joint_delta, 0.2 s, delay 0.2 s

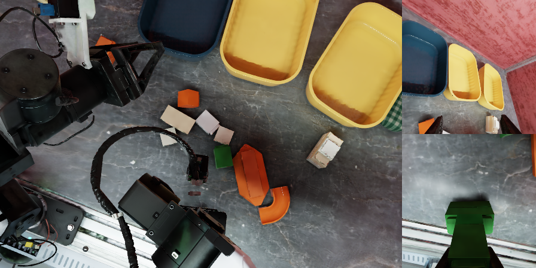R joints 73 101 77 -65 0 57, 96 4 90, 1 1 -100, 27 -96 -1, 31. L joints -25 53 41 -9 0 -49, 308 160 247, 84 -40 -36, -3 -71 70, 58. Camera 154 22 743, 14 4 -99, 36 -93 2

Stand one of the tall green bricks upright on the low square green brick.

R499502510487497499519 L500500500500500500501
